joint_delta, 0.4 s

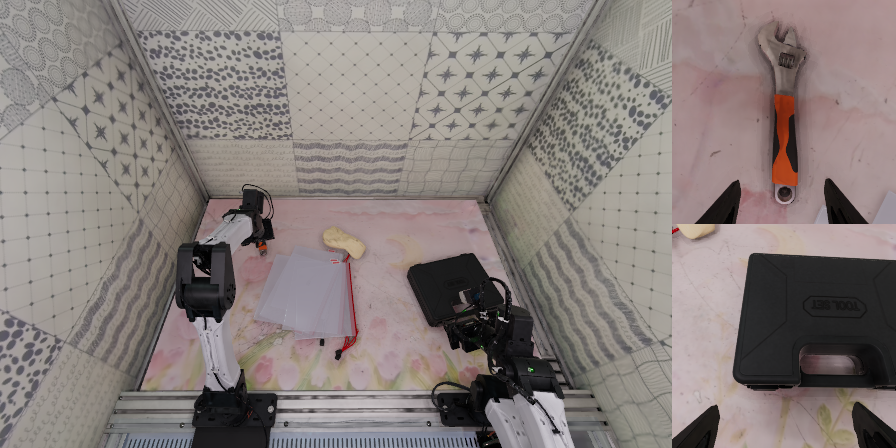R joints -4 21 20 -43 -12 -16, 191 -284 105, 71 15 -69, 26 -97 5, 93. L joints -2 118 90 -34 -10 -16, 500 320 73, 46 14 -88, 29 -96 0, 60. Camera -117 60 881, 64 -1 -77, 0 -100 0

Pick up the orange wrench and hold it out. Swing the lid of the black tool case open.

R499498496500460505501 L500500500500500500501
